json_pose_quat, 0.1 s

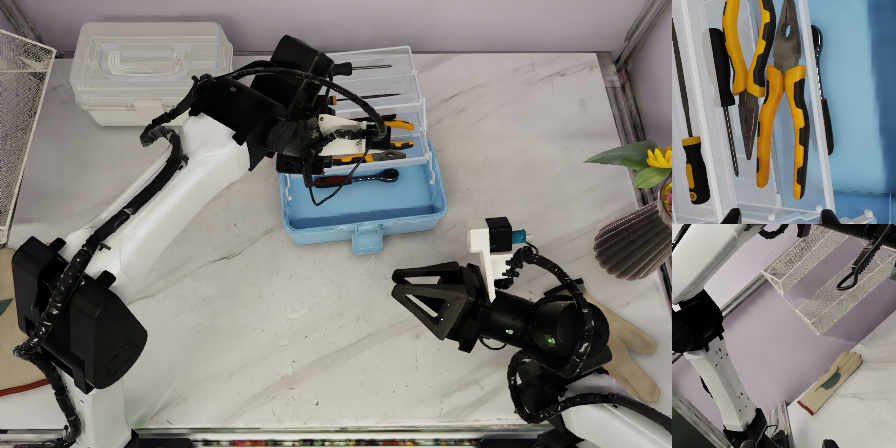R 193 -80 245, 26 95 18, 75 -8 -66, 30. L 424 18 192, 41 -32 -85, -89 7 -45, 31. Camera 1 4 855, 41 0 -91, 0 -100 0
{"right": {"position": [0.193, -0.080, 0.245], "rotation": [0.654, -0.615, -0.181, -0.402], "gripper": 0.030}, "left": {"position": [0.424, 0.018, 0.192], "rotation": [0.053, -0.628, 0.730, -0.265], "gripper": 0.031}}

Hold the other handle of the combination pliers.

{"done": true}
